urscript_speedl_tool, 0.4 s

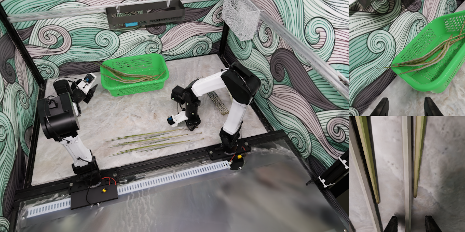R 83 914 726, 3 100 0, -24 1 97, 32. L -392 738 848, 30 17 94, 77 54 -34, 41. Camera 929, 0 75 66, 100 0 0

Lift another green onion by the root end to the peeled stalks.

speedl(in_tool([-0.001, -0.001, 0.000, 0.00, -0.01, -0.01]), a=5) # right
rq_move(246) # right
speedl(in_tool([0.000, 0.000, 0.000, 0.00, 0.00, 0.00]), a=5) # left
rq_move(140) # left
